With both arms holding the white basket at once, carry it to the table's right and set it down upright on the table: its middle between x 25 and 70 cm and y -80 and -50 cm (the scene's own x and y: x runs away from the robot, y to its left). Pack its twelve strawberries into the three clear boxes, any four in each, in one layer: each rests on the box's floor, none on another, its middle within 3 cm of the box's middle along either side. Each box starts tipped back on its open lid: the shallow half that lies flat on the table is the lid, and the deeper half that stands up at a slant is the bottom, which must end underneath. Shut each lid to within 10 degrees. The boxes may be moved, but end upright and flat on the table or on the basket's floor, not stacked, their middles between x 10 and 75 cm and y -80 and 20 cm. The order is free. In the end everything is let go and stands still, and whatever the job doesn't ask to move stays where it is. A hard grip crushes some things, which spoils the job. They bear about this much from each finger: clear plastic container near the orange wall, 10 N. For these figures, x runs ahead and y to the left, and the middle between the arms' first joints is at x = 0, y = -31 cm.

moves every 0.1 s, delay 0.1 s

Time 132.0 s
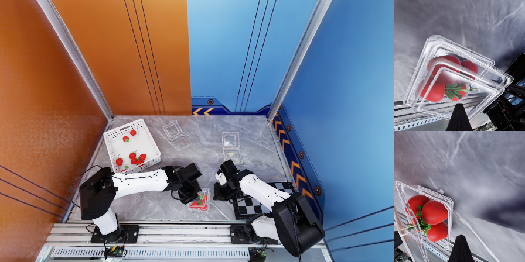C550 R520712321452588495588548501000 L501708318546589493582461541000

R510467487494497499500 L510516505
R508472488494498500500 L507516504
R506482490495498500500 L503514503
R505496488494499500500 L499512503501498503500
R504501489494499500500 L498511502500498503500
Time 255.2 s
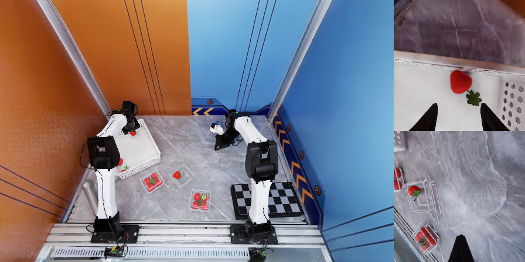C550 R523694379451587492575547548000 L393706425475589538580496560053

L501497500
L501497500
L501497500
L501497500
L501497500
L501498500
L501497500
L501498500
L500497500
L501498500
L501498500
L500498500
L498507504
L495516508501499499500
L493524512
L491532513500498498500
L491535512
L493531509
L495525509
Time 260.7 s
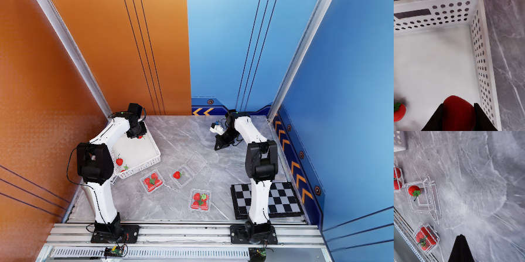C550 R523694379451587492575547548000 L415693403488591539594498534035

L528486491507513499500
L530486492507514499500
L530487489507514499500
L534490482506516499500
L528487489506513499500
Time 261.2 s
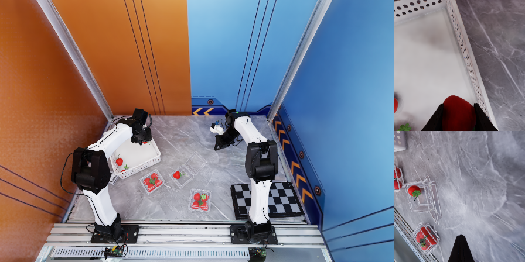C550 R523694379451587492575547548000 L426693393495591541599499516035

L531486490507513498500
L532488488507514498500
L535491481505516499500
L529489488505513498500
L530488489506513498500
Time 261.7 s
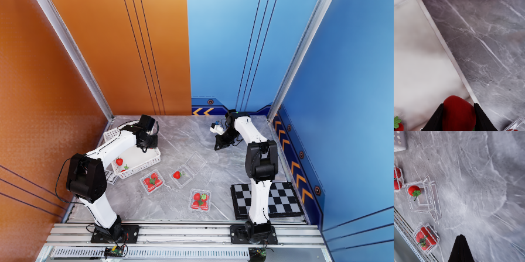C550 R523694379451587492575547548000 L439693384503591542600498497035

L531489486506514498500
L535491480505516498500
L530489486505513498500
L530490487505512498500
L532492485505513498500
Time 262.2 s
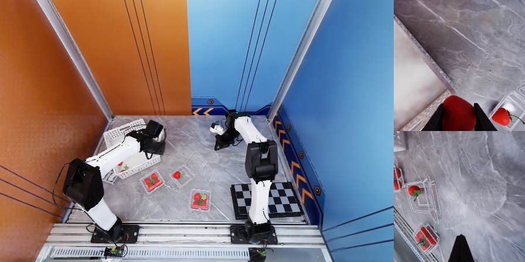C550 R523694379451587492575547548000 L449692376510590542598499480035

L536494480505515498500
L530493485505512497500
L530492487505512497500
L532493486505513497500
L536495481505515497500
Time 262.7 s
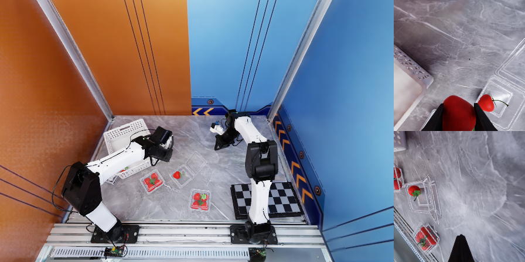C550 R523694379451587492575547548000 L460694368516590540593499464035

L530495485505513497500
L530497486505513496500
L531499487505514496500
L532501485504515496500
L527498489504512496500
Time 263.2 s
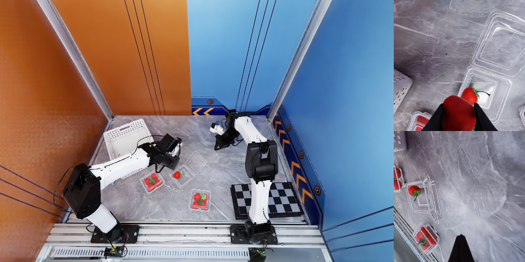C550 R523694379451587492575547548000 L470697359522590536585500447035

L519503496504508496500
L513508501504504496500
L511511502504502497500
L511510503503501497500
L512508504503501496500
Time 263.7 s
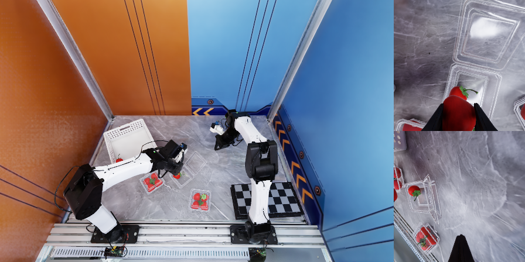C550 R523694379451587492575547548000 L474701355526590535581499441035

L511509505503501497500
L509511504502500498500
L510510503
L509510503502500498500
L508508504502500498500
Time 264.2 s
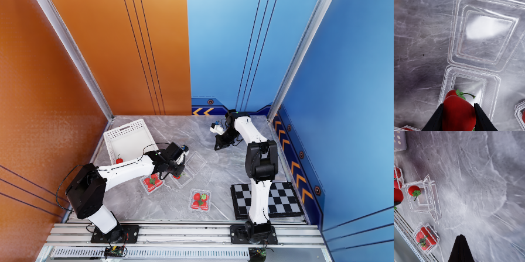C550 R523694379451587492575547548000 L476704355527589536580499440035

L506506504502500498500
L506504505502500498500
L506503505
L506502504
L505502504
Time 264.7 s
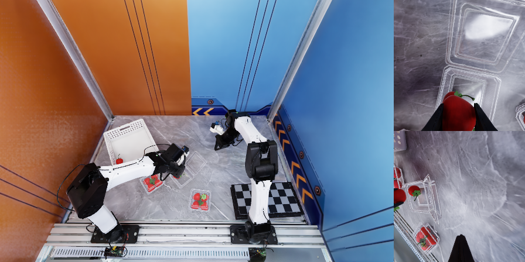C550 R523694379451587492575547548000 L476705355528589536580499440035

L504502503
L503502502
L502501501
hold
hold
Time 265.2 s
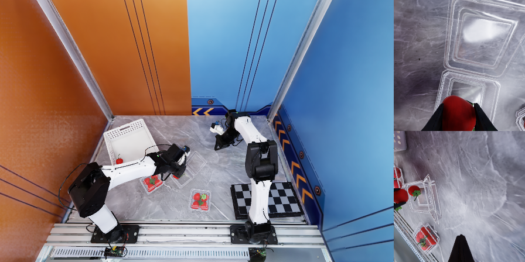C550 R523694379451587492575547548000 L477705356529588537580499440035

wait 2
L500510503
L502520507
L503528509
L504528510
L504520509
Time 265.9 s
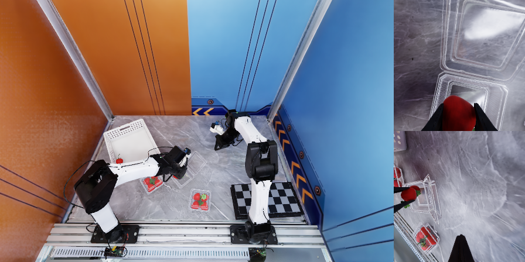C550 R523694379451587492575547548000 L478714357527589535580499440035

L504514508502500498500
L502512507502500498500
L501513506
L500509505
L500504504
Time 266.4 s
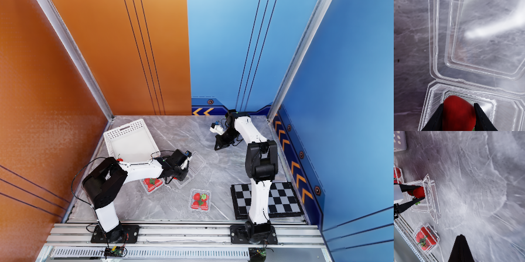C550 R523694379451587492575547548000 L479719358529588537580499440035

L498504503
L497504501
L496504501499500501514
L496504501499500501506
L496503501
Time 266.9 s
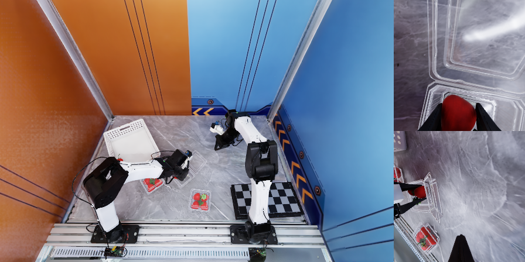C550 R523694379451587492575547548000 L479720359529588537580499440045

L498501500
hold
hold
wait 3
L500488499
L499476499
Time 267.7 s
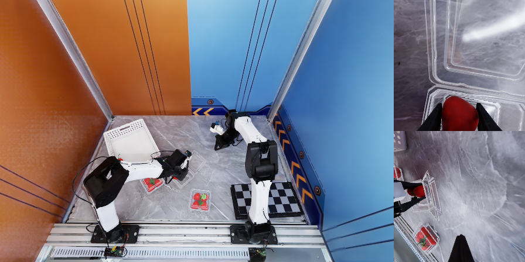C550 R523694379451587492575547548000 L479720359529588537580499440042

L499458499
L502439502
L499425505503499497505
L490424504502498498505
L473447500494492502500
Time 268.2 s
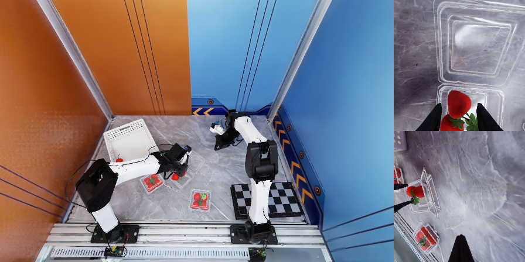C550 R523694379451587492575547548000 L478703360529588538580499441046

L461469498488487504500
L453487496484484506500
L451494493482483506500
L463492493486486504500
L465491495487486503500
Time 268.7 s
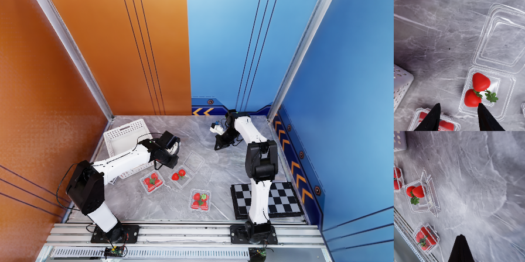C550 R523694379451587492575547548000 L462697361517595528590497456046

L463492495486485503500
L467493497488486503500
L464495497487485503500
L463497495486485504500
L468496496488487503500
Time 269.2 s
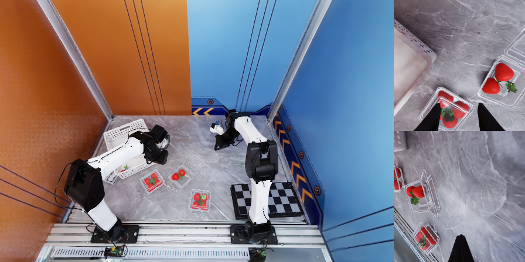C550 R523694379451587492575547548000 L448696362509598516596496473046

L465495497487486504500
L463495496486485504500
L468495496487487503500
L464495495486486504500
L463494493485485504500
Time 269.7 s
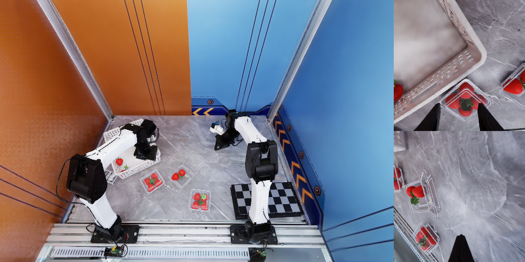C550 R523694379451587492575547548000 L434696364502600504600498490046

L469494494487487504500
L465494492486486504500
L463494491485485505500
L468493492486487504500
L464493492488486504500
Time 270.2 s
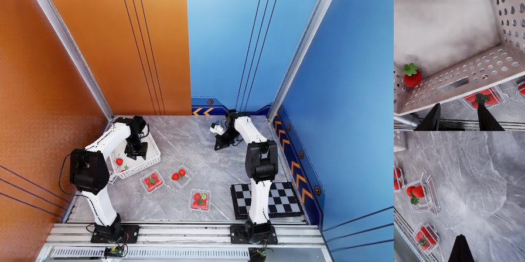C550 R523694379451587492575547548000 L420696365500599489600501509046

L462493491489485505500
L467493492491487505500
L466497493491485506500
L469500492491485506500
L474500492492487506500
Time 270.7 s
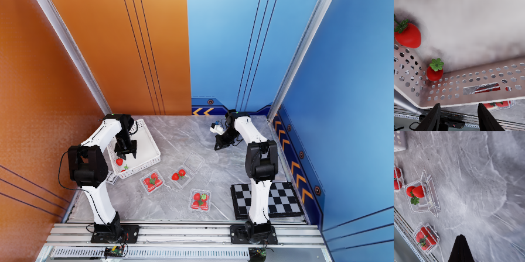C550 R523694379451587492575547548000 L408696365500598481597505525046

L479505491491491505500
L486507491491495504500
L491509491490497503500
L491508491491497503500
L492505491492498503500
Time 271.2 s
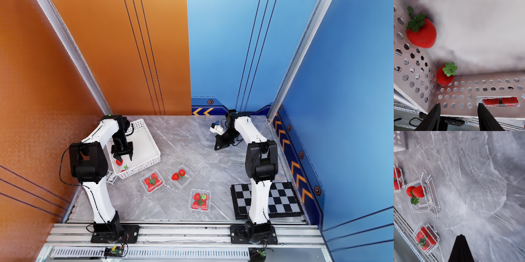C550 R523694379451587492575547548000 L403702364499596473594509531046

L492502492493498503500
L493502492493498503500
L493503492493498502500
L492503492493498502500
L493500492494499503500
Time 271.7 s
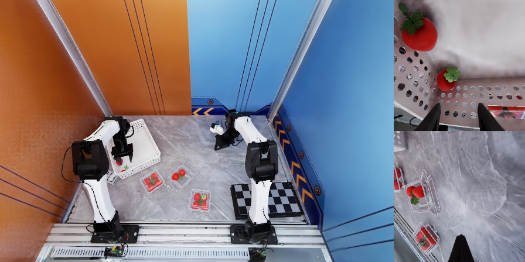C550 R523694379451587492575547548000 L401705364500595469594511532046

L495498493495499503500
L496496493495500503500
L497495493495500502500
L497495493496500502500
L497495494496500502500
L497495494496500502500
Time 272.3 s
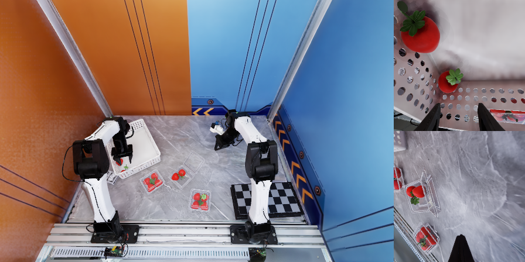C550 R523694379451587492575547548000 L401705363499594467594512532046

L498496496497499502500
L499498496
L500499497
hold
hold
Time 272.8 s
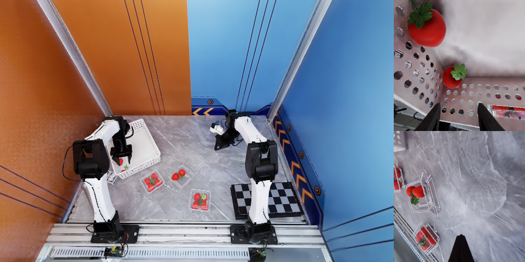C550 R523694379451587492575547548000 L400704362498593464593515532046

hold
hold
L500501501500504498500
L499501501500509497500
L499501501499516495500
L498502501499521494500
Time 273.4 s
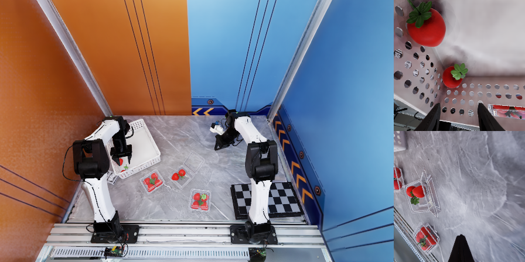C550 R523694379451587492575547548000 L400704362497593464595514528046

L498502500499525492500
L497502500499527492500
L497502500499528491500
L497503500498529491500
L498503500498529491500
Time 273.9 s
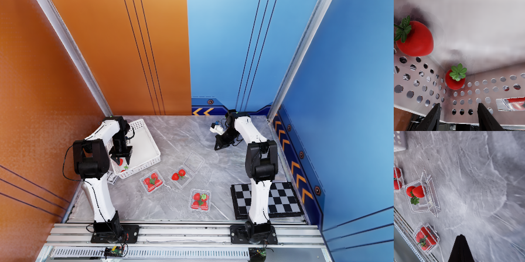C550 R523694379451587492575547548000 L399704362495593463600505500046

L498504500498530491500
L498504500498530491500
L498505500499530491500
L498505500499529491500
L498505501499529491500
